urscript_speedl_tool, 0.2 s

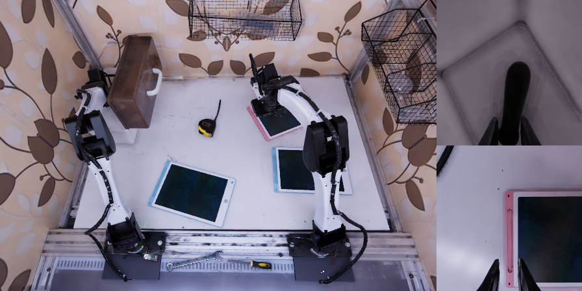R 147 828 616, -14 93 33, 93 1 37, 17. L -428 886 702, 12 88 46, 83 16 -53, 22. Camera 917, -2 87 49, 100 2 0

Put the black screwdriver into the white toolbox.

speedl(in_tool([0.000, 0.000, 0.000, 0.00, 0.00, 0.00]), a=5) # right
rq_move(208) # right
speedl(in_tool([0.003, 0.002, 0.003, 0.01, 0.00, 0.00]), a=5) # left
rq_move(212) # left
